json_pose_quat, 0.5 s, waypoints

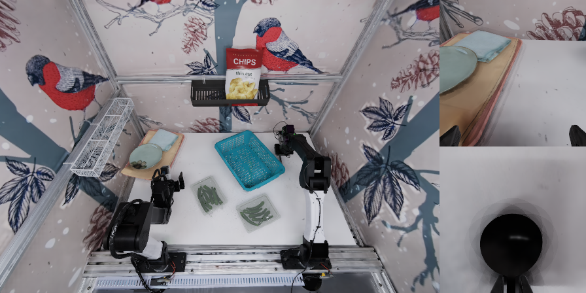R 564 -323 15, 37 -1 -93, -2 -100 0, 11. L 371 302 96, 96 3 -28, 3 -100 0, 97. Camera -107 60 898, 64 -1 -77, -2 -100 0
{"right": {"position": [0.564, -0.323, 0.015], "rotation": [0.003, 0.983, -0.008, 0.186], "gripper": 0.011}, "left": {"position": [0.371, 0.302, 0.096], "rotation": [0.009, -0.801, -0.013, -0.598], "gripper": 0.097}}

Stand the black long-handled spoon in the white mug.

{"right": {"position": [0.549, -0.322, 0.061], "rotation": [-0.001, 0.984, -0.005, 0.178], "gripper": 0.000}}
